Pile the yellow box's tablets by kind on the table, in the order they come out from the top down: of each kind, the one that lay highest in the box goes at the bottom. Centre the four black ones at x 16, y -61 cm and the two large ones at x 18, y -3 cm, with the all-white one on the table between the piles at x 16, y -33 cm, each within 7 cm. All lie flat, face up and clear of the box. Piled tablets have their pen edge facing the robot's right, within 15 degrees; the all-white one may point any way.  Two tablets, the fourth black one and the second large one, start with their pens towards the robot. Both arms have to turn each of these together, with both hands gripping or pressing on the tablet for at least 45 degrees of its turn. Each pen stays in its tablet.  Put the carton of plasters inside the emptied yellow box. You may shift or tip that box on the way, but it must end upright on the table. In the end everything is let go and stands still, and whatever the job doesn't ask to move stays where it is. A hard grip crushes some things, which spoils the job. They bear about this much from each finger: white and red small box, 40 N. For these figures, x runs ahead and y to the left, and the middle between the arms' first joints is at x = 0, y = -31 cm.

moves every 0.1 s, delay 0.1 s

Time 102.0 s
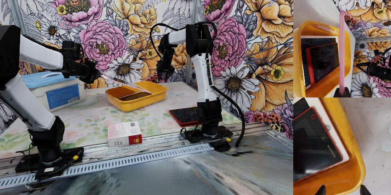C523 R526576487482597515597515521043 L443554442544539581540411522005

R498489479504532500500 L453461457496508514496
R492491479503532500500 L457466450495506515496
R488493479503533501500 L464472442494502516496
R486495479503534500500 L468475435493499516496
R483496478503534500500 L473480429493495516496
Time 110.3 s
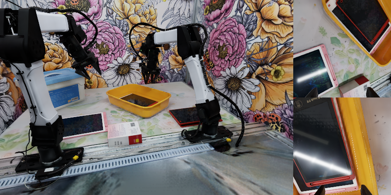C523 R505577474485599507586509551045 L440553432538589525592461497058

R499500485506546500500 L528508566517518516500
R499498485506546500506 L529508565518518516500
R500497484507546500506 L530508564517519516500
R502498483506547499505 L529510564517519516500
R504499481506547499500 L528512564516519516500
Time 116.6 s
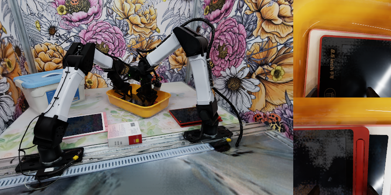C523 R502602456504594534574520436058 L470599483539587530576488437059

R465491527513500519500 L527504465484511489500
R465484527514500519500 L527497467484510488500
R466477527514500519500 L527491469484509488500
R466467526514500520500 L528477469485509488500
R467457526515500520500 L529463471486509487500
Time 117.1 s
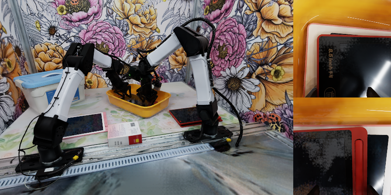C523 R502601456504594534574521436058 L468599482540588524575483436059

R467442525515500521500 L531449472488509486500
R468427524516500521500 L531441473488509485500
R468431524515500521500 L529459471488508487500
R469443523514500519500 L528477469487508488500
R472459522513500517500 L527496466486508490500
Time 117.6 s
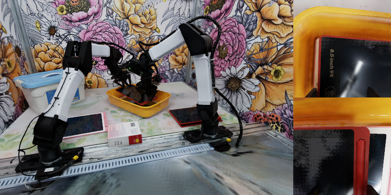C523 R501593457500593537573525436059 L469582484544586525574481436059

R471464523512500517500 L527500467486508490500
R469464524513500518500 L528498471488508490500
R468463525513500518500 L528497473489508489500
R467463525514500519500 L528497474490508489500
R467463525514500519500 L528497474490508489500
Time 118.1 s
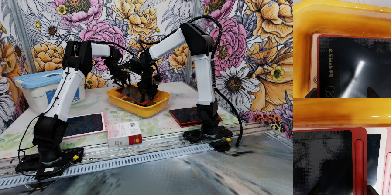C523 R503592456501593536573523436059 L469582481544587521574478436059

R467463525514500519500 L528497475490508489500
R471441523514499520500 L529489476490508488500
R476419521515499521500 L529482478490509486500
R490412515515493521500 L540470471490504485500
R504414510515488521500 L550462461490500484500
R520435503513482517500 L565464450490495484500
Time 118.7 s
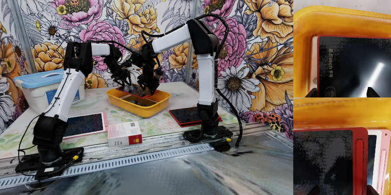C523 R504580456497592539573529438059 L470580482546587520574475438059

R530459497511478512500 L576457445494491484500
R533479492508474508500 L582448450501488484500
R530484491507471508500 L581443458506486484500
R525484490508468509500 L580444465508484483500
R522484489508465510500 L579447469509482482500
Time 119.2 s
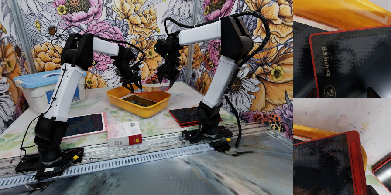C523 R529571452490591540583530452059 L488580462544588518584468456059

R522487485506464509500 L580449470509481481500
R521491482505463509500 L580450471509480480500
R520495479503462509500 L580449472509479479500
R518498475502462510500 L579448472510477478500
R515500473501461511500 L579448472510476477500
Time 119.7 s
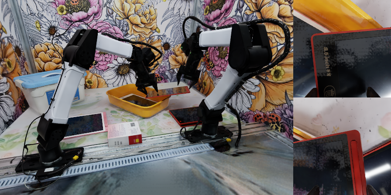C523 R552571445484592535593526473059 L510580447538588529592468478059

R513502471500461512500 L578450472509475477500
R510503470500462514500 L579453473509474477500
R508504470500462515500 L581457476508473477500
R503507471500463517500 L580470476507472477500
R510509475502465514500 L565488474504470484500
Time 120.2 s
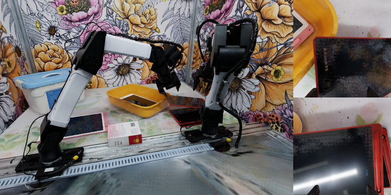C523 R569575435472594521596528498059 L537573430539581544590457500059

R510525482504470509500 L537519485501470491500
R505540486505473506500 L519540493500472496500
R496543493506479504500 L500544503500478499500
R496537502508486502500 L497535510502484499500
R498526510510492501500 L497521511503490497500
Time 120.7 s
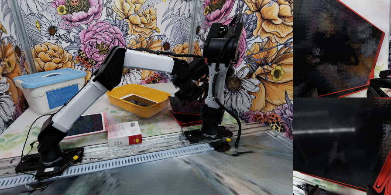C523 R574589427459591506589538523059 L554585420532579553584450523059

R498520511509496500500 L500513511504494496500
R498511510508498501500 L501506510504496496500
R497505508506499502500 L501499509504497497500
R496505507506499502500 L497501507503497499500
R496504507506499502500 L495502506502497501500
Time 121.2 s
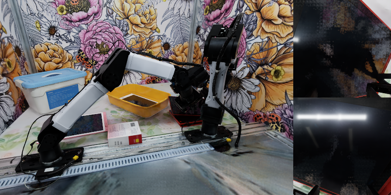C523 R574595427460591507589537527058 L555589421533576556581447525059

R496504507506499502500 L494502506502497501500
R496504507506499502500 L493502506501497502500
R496504506506499502500 L493502506501497502500
R496504506506499502500 L493503505501497502500
R496504506505499502500 L493503505501498502500
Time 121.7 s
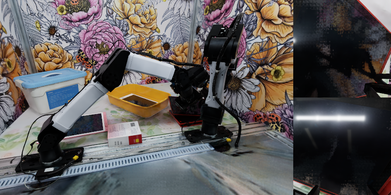C523 R574595427460591507589537527058 L555589421534575556580445525059

R496504506505499502500 L492499505501498502500
R496505506505499502500 L491495504501498503500
R496505505506499502500 L489489504501498503500
R497506504505499502500 L488483503501498503500
R497507503505499502500 L486477503501498503500
R497508501505499502500 L485472503501498503500
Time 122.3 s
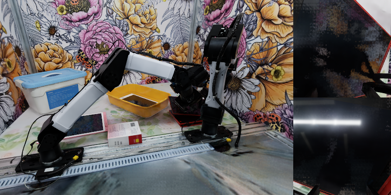C523 R574595427460591507589537528058 L555588421534575556579445525059

R497507501504499502500 L475465510500508501500
R497506500504499502500 L466460517499518499500
R496505500503499502500 L456461520498521497500
R496505500503499502500 L457463522498520494500
R496504500503500502500 L470473513499517494500
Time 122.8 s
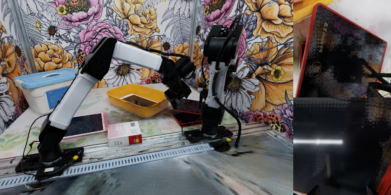C523 R574596428460591509589536529058 L541582426537578550583448520059

R496504500503500502500 L483481503500514495500
R495502500502500502500 L499481498501511494500
R495502499502499503500 L509475495503509493500
R495502499502499503500 L513468498504507491500
R495502499502500503500 L512466499505505491500
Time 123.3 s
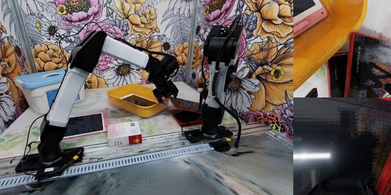C523 R575597428460591510589535530058 L531584429539582542586451515059

R495502499 L511467499505504491500
R495502499 L510468499505504492500
R494502499 L509472500504503493500
R494502499 L506482501503502495500
R495502499 L504493501
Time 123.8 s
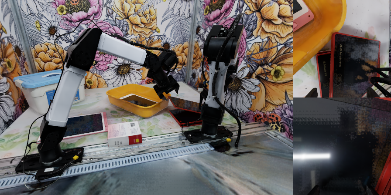C523 R575597428460591510589535530058 L533577429546577543583445511059

R495502499 L502499501
R495502499 L501501500
R494502499
R494502499
R495502499 L505510500500501497500
R495502499 L510519500501502493500
R495501499 L512527500501502491500
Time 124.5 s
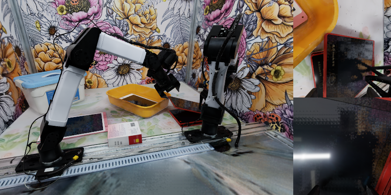C523 R575597428460591510589535530058 L534576429549575544581442509059

R495501499 L513530501501502490500
R494501499 L520515503501501490500
R494501499 L525505505501501491500
R495500499 L523500504501500493500
R495500499 L520498503500500495500
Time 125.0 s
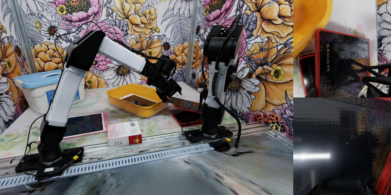C523 R575597428460591510589535530058 L538581430557569544575434505059

R495500499 L518495499500499495500
R494500499 L518493496500498495500
R495500498 L518495490500494495500
R496500498 L518497484499490495500
R496500497 L519498479499488494500
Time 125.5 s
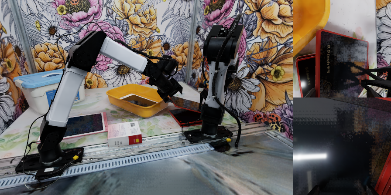C523 R575597428461591511589535530058 L539581430555569548575434508059

R496500497 L519499477498486494500
R495501497 L516501478498485494500
R495501496 L513504482499484495500
R495502496500499503500 L509512488499486495500
R494503496500499503500 L506520493499489496500
